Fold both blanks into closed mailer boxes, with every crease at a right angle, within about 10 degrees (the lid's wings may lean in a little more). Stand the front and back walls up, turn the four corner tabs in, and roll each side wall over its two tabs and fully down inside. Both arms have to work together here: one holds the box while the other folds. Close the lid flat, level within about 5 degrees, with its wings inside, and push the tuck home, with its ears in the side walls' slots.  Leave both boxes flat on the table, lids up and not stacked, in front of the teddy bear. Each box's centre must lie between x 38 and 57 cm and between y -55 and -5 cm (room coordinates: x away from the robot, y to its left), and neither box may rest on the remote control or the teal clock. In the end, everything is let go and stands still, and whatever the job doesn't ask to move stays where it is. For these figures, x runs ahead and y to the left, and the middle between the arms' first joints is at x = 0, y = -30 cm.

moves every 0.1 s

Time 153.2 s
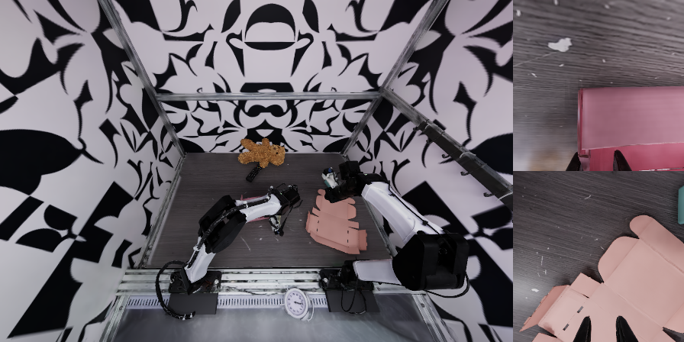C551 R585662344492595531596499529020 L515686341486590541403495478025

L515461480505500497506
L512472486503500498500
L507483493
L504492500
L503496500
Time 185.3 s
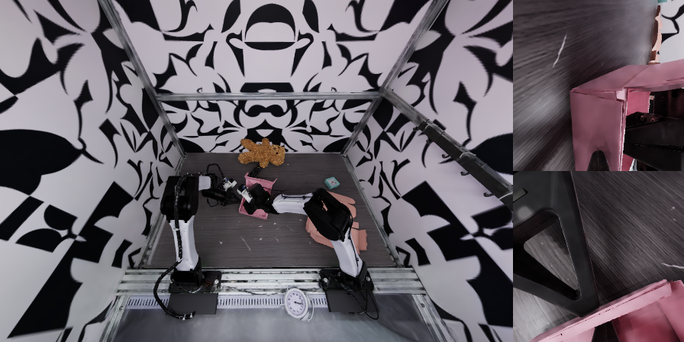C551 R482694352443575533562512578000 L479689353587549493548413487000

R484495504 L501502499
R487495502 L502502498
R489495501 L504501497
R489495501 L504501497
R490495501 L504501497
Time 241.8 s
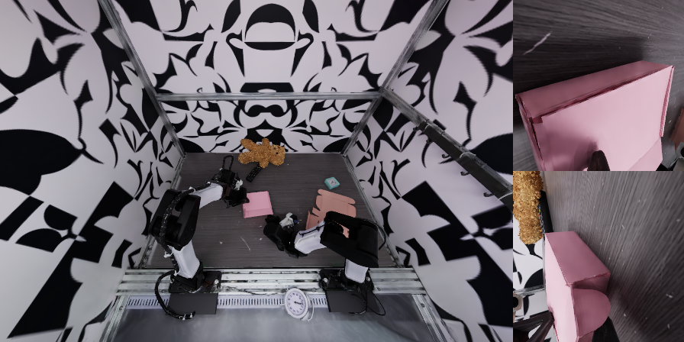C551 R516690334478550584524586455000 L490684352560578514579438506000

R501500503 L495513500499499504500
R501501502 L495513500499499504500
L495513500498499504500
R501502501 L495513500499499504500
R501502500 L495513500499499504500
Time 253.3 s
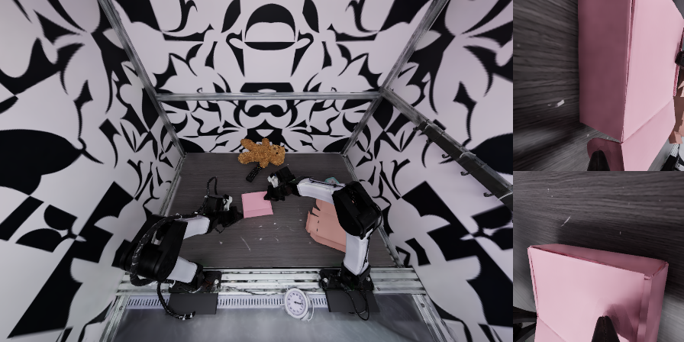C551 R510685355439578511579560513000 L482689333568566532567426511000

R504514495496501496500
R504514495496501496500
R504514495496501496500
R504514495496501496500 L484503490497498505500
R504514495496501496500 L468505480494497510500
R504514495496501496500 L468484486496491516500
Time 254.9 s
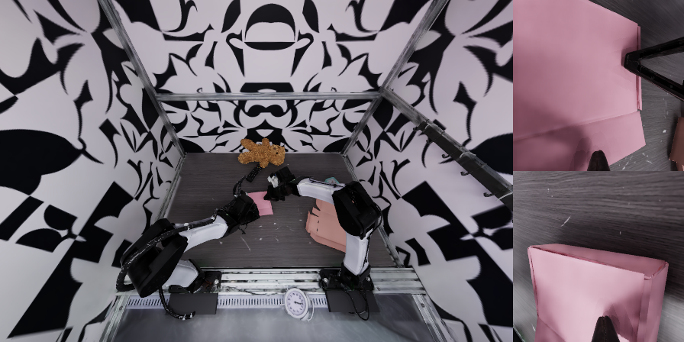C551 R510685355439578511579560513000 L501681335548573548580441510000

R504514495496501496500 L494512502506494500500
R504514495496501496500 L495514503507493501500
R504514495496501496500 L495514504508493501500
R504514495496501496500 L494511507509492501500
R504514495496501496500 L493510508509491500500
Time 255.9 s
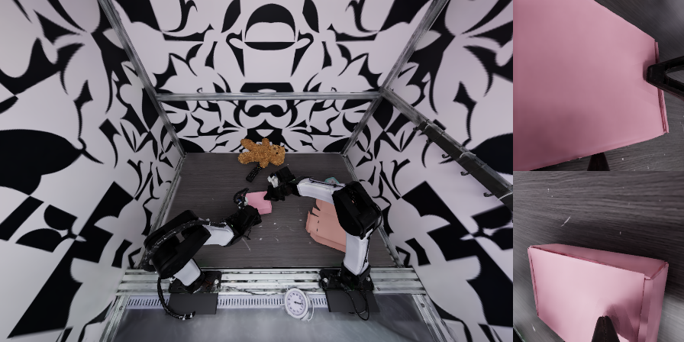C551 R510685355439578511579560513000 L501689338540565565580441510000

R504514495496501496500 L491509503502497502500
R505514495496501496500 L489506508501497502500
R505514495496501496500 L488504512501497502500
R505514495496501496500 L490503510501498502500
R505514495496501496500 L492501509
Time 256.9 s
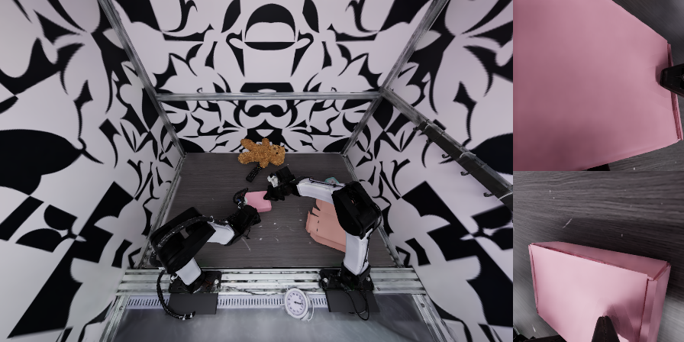C551 R510685355438578512578561513000 L500691339539565565581442510000

R506514494495501496500 L496498505
R506514493495501495500 L497498504
R507514493495501495500 L498499503
R506514493495501495500 L499499502
R506514493495501495500 L499499502
R506514493495501495500 L499499502
R506514493495501495500 L499499502
R506514493495501495500 L499499502
R507514493495501495500 L499499502
R507514492495501495500 L499499501
R507514492495501495500
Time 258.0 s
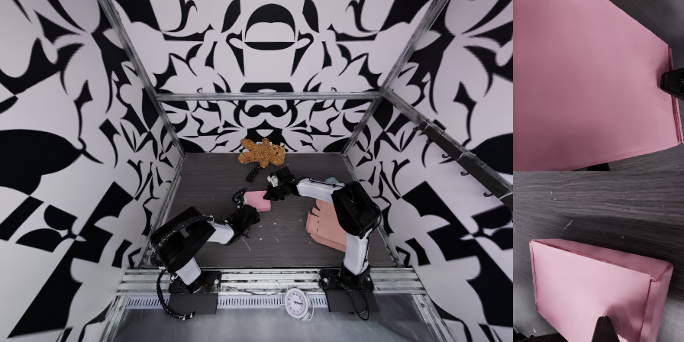C551 R510685356438577512578561514000 L499691340538565566581442510000

R507514492495501495500
R506514492495501495500
R505504496497505496500 L496500488498503501500
R504494500499509497500 L492500474496508502500
R506479504506512502500 L475500464493512503500
R508465507515514506500 L459503456490516505500
R527467511521516509500 L449506472487517504500
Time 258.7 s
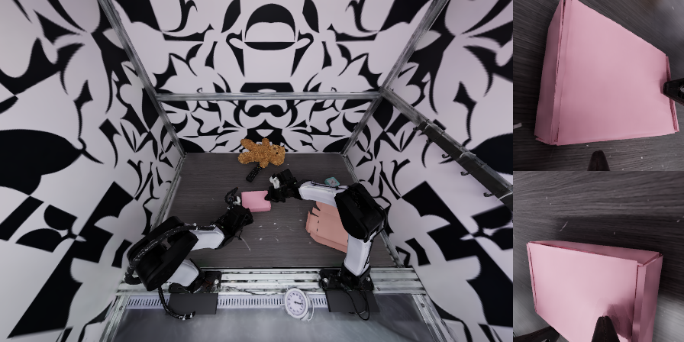C551 R513685354439577519579560508000 L488687338538564567582443509000

R541468520526517512500 L448510488485518503500
R531478524524516512500 L467514504485516502500
R518487526521515511500 L491514511486515500500
R506502517515511507500 L513508519489515498500
R503515507511508505500 L515507524490513497500
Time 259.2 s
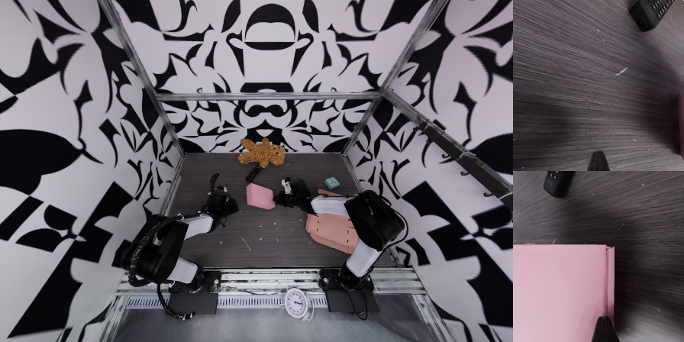C551 R523686354438568539575565507000 L473687349535571561584448512000

R502513504507506503500 L511507509491510497500
R501508502504504502500 L512508493491510497500
R495489507506502504500 L515509479491510496500
R500500500500500500500 L500500500500500500500
R500500500 L500500500500500500500
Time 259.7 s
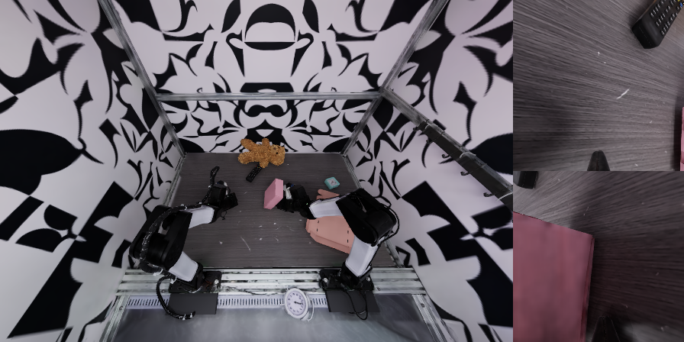C551 R526695352441570541577563503000 L472688357535572559585449512000

L502500499
L507502495498503498500
L510503492497505497500
L511503492497505497500
L512502491497505497500
L512502491497505497500
L518494485490524504520
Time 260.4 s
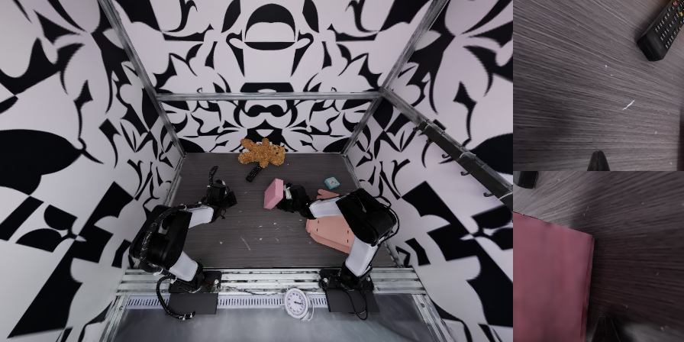C551 R526695352441570541577563503000 L469687358532572562586451513002

L522485480483542511520
L524466485483536512530
L522458483483521510516
L520463471481510509523
L521462467481506509515
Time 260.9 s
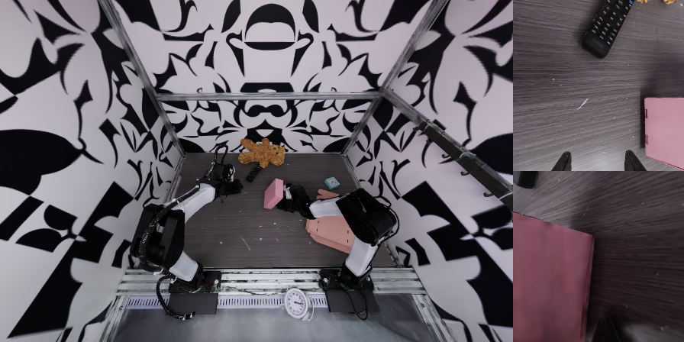C551 R526695352441570541577563503000 L479668363539580545591460492045

L529459470483504509518
L535458473485502509511
L540465474485501510516
L540474474483500511511
L543488475484499513511
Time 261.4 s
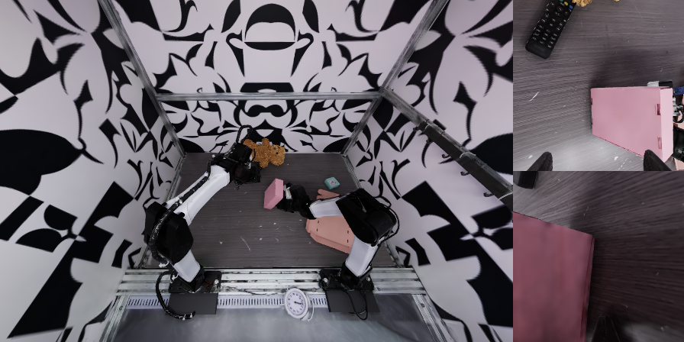C551 R526695352441570541577563503000 L499646361537585537593465487071

L546496475486497514505
L559499478490500512508
L568497483493502510506
L542500488494500507500
L512505488494498507500
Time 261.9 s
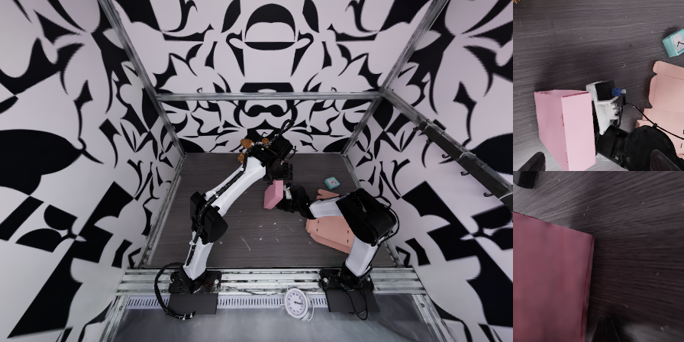C551 R526695352441570541577563503000 L528640359535587533593469482080

L487510485493497508500
L483507491495496507500
L487504493496497505500
L490503494497498504500
L492502495498498503500
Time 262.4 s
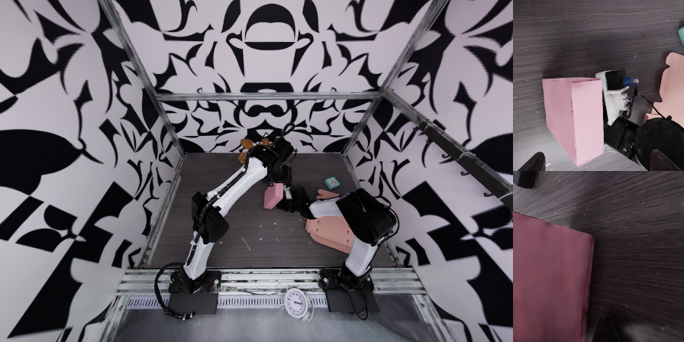C551 R526695352441570541577563503000 L525642356529591529596474486080

L495500497
L497499498
L499499499
L499498499
L500498499
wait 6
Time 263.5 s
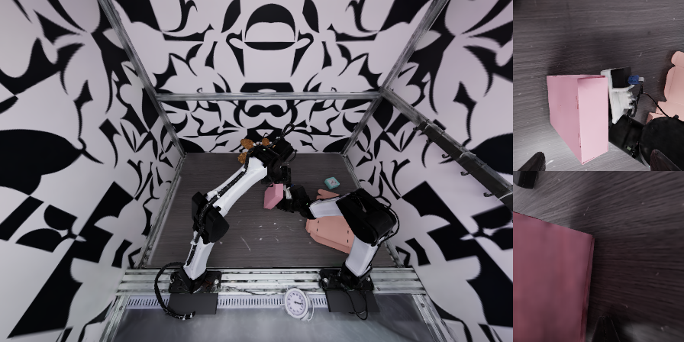C551 R526695352441570541577563503000 L524643355527592529596476487080

hold
L500498500
L501498500
hold
hold
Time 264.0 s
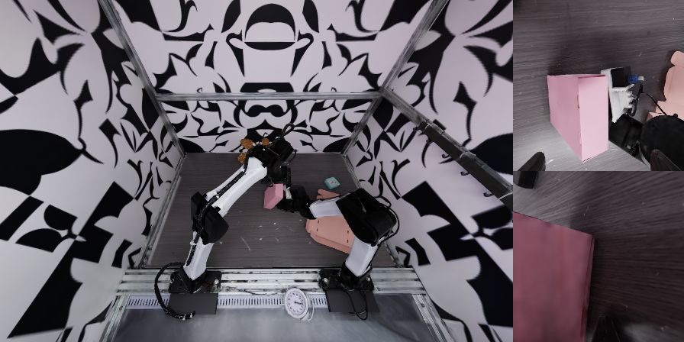C551 R526695352441570541577563503000 L524642355527592529596476487080

hold
L505519523504498502500
L509538545508495505500
L513553541506496505500
L514568529502497505500
L512561512499500503492
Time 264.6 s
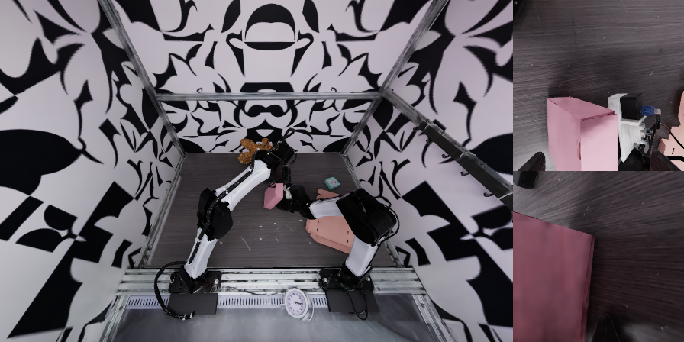C551 R526695352441570541577563503000 L526654363523591535597480489078

L510547505499501501492
L506528507500502496491
L501517508501503492495
L491508505500505486494
L481493508500505479500
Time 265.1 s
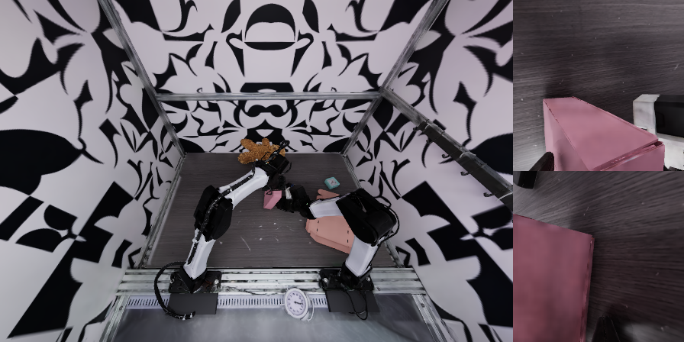C551 R526695352441570541577563503000 L524668363524592531597478489067

L472479510501506472493
L470473512502506468495
R503492497498500499500 L468480510503508466495
R507485494497500498500 L469487509503509465500
R505475497498500499500 L469500507502509465500
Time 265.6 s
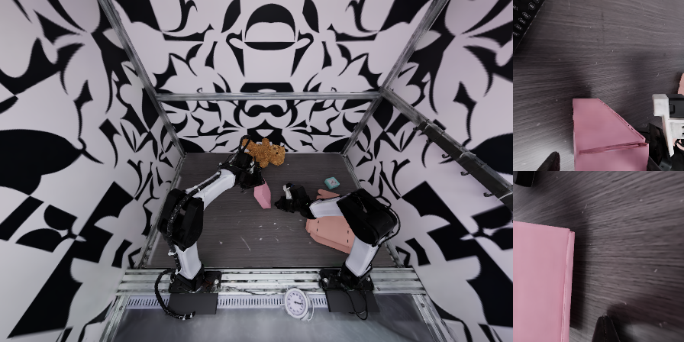C551 R526695351442572539578562501000 L501665366554579530584445494058

R503464502501500501500 L470506507503509465500
R498464507504500502500 L473513506503509468500
R495465512507500504500 L476516505504508471500
R493466516509500505500 L483519505504508477500
R493467517510500506500 L486528503502507482500
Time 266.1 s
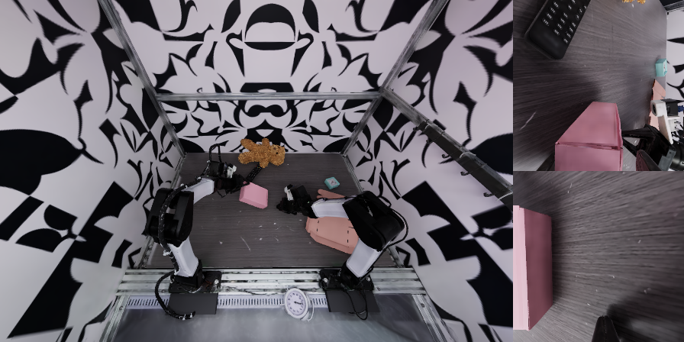C551 R528695347445576534580559497000 L486672369573560532565424497058

R492466517510500506500 L490533501500507486506
R492465518511500506500 L491532499499506489506
R492468517510500506500 L495526498500506492500
R494476514508500504500 L497522497500505494500
R497488508504500503500 L500519496500505495500
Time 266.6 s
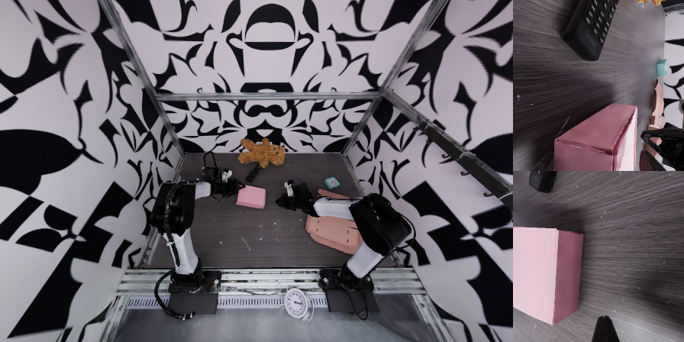C551 R526687351442571540578563502000 L480682370578555530558419498063

R499497503 L501518495498504495500
L502515495498504495500
L503513495498504496500
L503511495498504496500
L504510495498504496500
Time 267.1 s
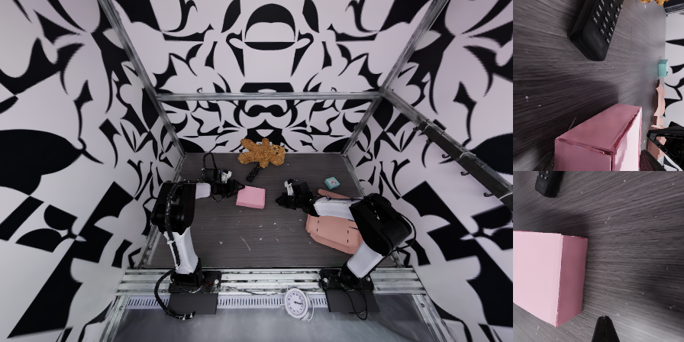C551 R526686352441570541577564503000 L479684370578554531558418498063

L504511495498504496500
L504511495498504496500
R501502499 L503509495498504496500
R501502499 L502504497499503497500
R501502499 L502499499
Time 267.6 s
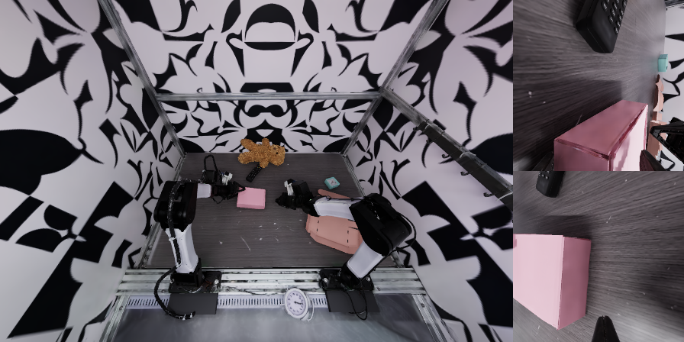C551 R526686352441570541577564503000 L480687368581552527555417498063

R501502499 L501498500
R501502499
R501502499
R501502499
R501502499
R500502499
R500502499
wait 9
L493501498499501500500
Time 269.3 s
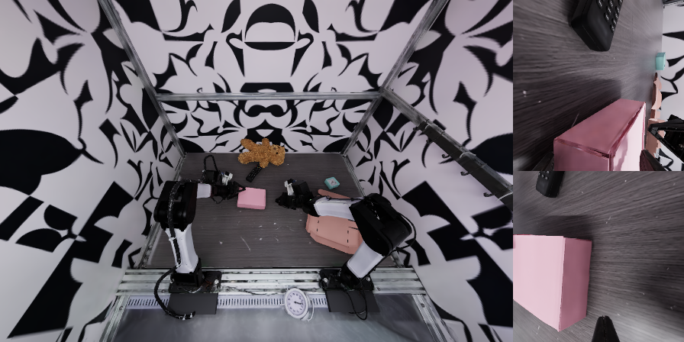C551 R526686352441570541577564503000 L480686368582552526554416497063

L485502495499503500500
R496501514506513503500 L473503492497503501500
R492500529513526507500 L466504487495504501500
R484507522510522505500 L464508486494508506466
R477509511505512502500 L466512486493511510466
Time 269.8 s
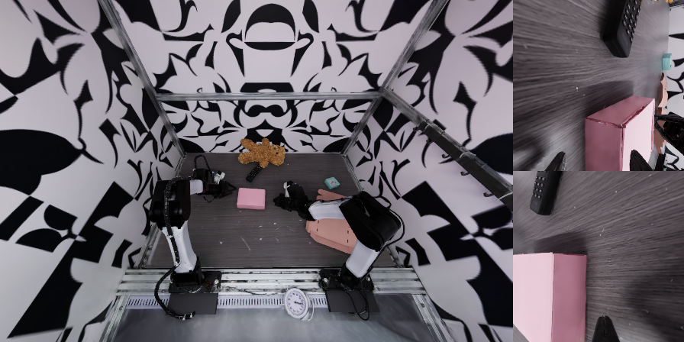C551 R523690354446567551576565495000 L467687370580555525558418496040

R478502508503505502500 L478512487497506513460
R480496510504503502500 L489512485502498515470
R485492512505502502500 L502512477500497512481
R490491511505502502500 L509505478500498509500
R494491509504502502500 L510495491502499506500
